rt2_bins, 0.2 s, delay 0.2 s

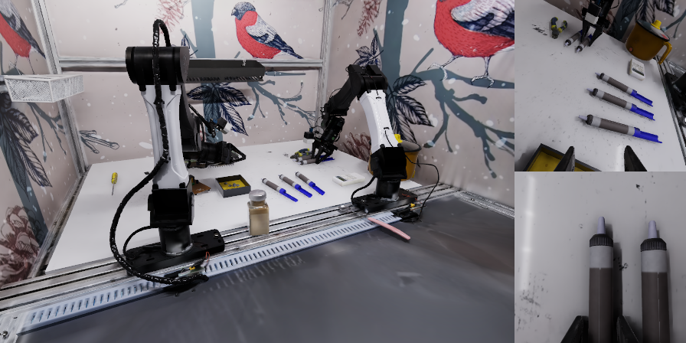R 391 -328 14, 0 52 -86, 100 1 1, 30. L 275 62 111, 12 -94 -32, -90 -24 37, 40. Camera -511 336 390, 85 -37 -37, -40 -92 0

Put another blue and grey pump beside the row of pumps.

0 129 128 136 128 127 128 172 128 128 128 128 128 128 146
